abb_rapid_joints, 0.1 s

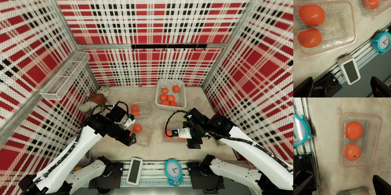R joints 39 62 64 -80 -1 -51, 144 -179 196, 14 14 -98, 99 0 14, 94. L joints -30 62 63 -78 20 -3, 135 160 199, -1 -39 -92, -49 -80 34, 93. Camera -51 54 796, 64 0 -77, -1 -100 0
T_ROB_R: MoveAbsJ [39.4,62.3,64.4,-80.3,-1.0,-50.5], vmax, fine, tool0;
T_ROB_R: g_MoveTo 94.0;
T_ROB_L: MoveAbsJ [-30.5,62.2,62.9,-78.4,19.6,-3.2], vmax, fine, tool0;
T_ROB_L: g_MoveTo 93.4;

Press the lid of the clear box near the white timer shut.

Stop;
